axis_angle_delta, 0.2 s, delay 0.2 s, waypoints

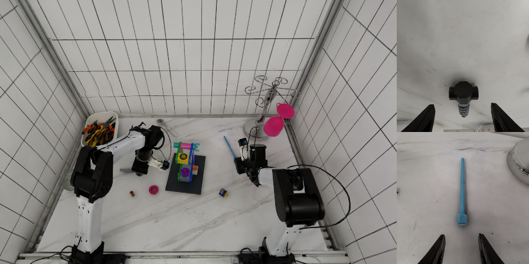R 420 -257 47, 71 22 -67, 29 -96 0, 43. L 382 204 45, 3 31 -95, -99 11 0, 66. Camera -126 -65 893, 65 0 -76, 0 -100 -1

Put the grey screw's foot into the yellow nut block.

right position: 0.0 -0.1 0.0; rotation: 0.93 -0.29 0.24 0.3; gripper: 4.3
left position: 0.0 0.1 -1.6; rotation: 0.12 0.80 -0.60 0.5; gripper: 6.7
